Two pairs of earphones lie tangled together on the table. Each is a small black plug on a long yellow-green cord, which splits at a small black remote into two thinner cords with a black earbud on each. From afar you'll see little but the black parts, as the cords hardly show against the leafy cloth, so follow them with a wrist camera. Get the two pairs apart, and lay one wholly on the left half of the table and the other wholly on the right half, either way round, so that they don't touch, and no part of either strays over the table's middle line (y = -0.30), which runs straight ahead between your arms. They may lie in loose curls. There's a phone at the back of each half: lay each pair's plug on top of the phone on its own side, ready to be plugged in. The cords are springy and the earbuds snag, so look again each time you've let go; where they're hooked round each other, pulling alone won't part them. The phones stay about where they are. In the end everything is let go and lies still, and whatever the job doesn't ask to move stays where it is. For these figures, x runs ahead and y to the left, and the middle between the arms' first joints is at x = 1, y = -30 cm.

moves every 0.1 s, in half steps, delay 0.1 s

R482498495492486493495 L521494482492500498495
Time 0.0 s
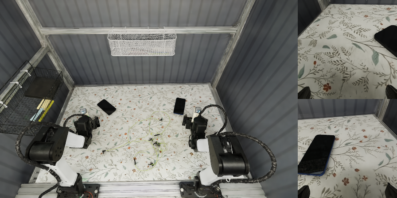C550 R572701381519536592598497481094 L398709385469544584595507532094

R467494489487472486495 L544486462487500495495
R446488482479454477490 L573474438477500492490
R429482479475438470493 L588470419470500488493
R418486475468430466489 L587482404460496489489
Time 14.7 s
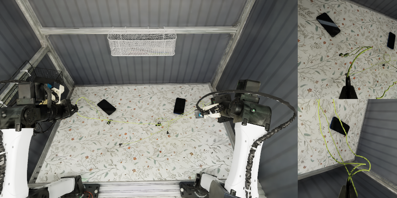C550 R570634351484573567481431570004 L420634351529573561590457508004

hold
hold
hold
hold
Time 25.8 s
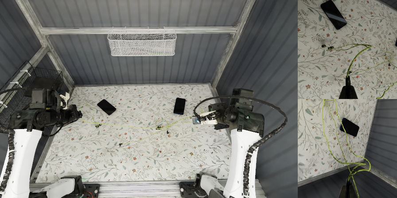C550 R570647347486577562487437576004 L420650351526579555588458520004

R513578480487524499497 L493574521493476501497
R515578481487526499497 L490574526493476501497
R515576481488524500497 L489570528493476501497
R515578481488524500497 L489570533491476500497
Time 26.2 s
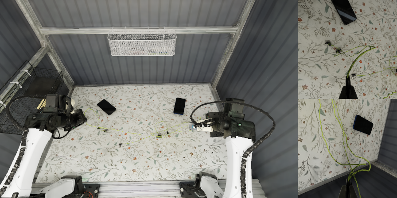C550 R570660343490582556495443582004 L420663354521583552586459531004

R514578483487526499497 L490576538488476500497
R514578483487524499497 L490578538488476500497
R515578485487524499497 L489578540488476500497
R517580486487526499497 L487576543488476500497
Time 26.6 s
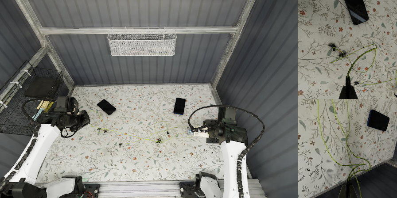C550 R571673339494586550503450586004 L419676359516587547582462543004

R516578488487524499497 L487574543488476500497
R515580490487524499497 L487576545488476500497
R516582491488524498497 L487576543487476502497
R516580493488524498497 L487574543487478502497
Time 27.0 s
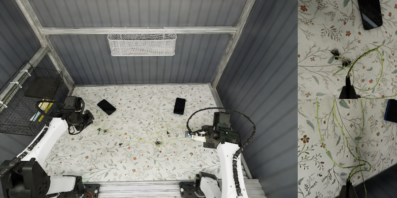C550 R572686337498590544512457589004 L417688366512590542576465554004

R517582494488524498497 L487576543486478501497
R517582498487524499497 L487578543486478501497
R517582498487524499497 L486572542487476502497
R517578498488522498497 L484562546489478503497
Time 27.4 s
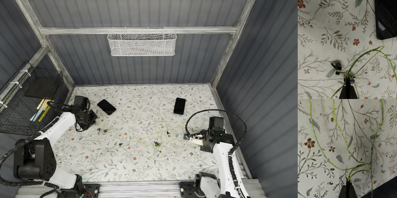C550 R574699336500593536522465591004 L416702372509594534571470564004

R514568499490520497497 L486548547492478502497
R513558498492518498497 L486538542495480502497
R513548498492516498497 L487534532494484503497
R511542497492514498497 L488530521494486503497
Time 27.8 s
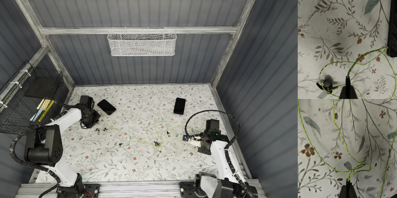C550 R575709336502595532529469591004 L416711378507595531565472571004

R509530496495510497497 L490518515494490503497
R507528492495508497497 L490516506495492504497
R506526489497504496497 L490516501496494503497
R504528489495504497497 L489520499495494504497
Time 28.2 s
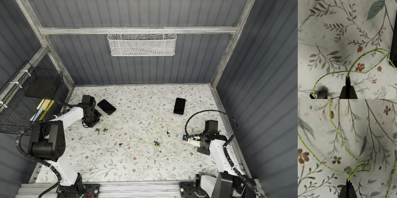C550 R575712337503595532531469590004 L415713381506595531563473573004

R505530487495504497497 L489526494495496504497
R504524489495504497497 L490526490494496503497
R505524487495504497497 L489528487493496505497
R505526487495504497497 L490532485491496504497
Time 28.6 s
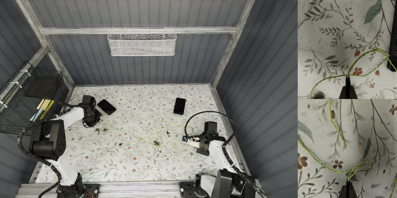C550 R575715337503595532532469590004 L415714382506594533563471572004

R505522487493504496497 L489530483491496504531
R503518486493502496497 L490526481491496504531
R505512487495502497497 L490520481491496504520
R503512486495502497497 L490518481491496504500
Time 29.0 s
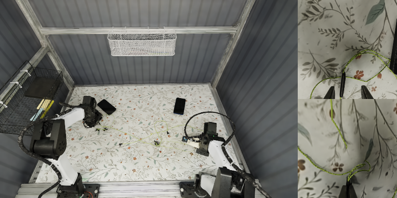C550 R576716337504595532532469589004 L415716382506594533563471572033

R502512483492502498497 L490518481491496504500
R502512483492502498497 L488518480491498504500
R502510485494502499497 L490516481491498504500
R502508485494502499497 L493512484492498502500
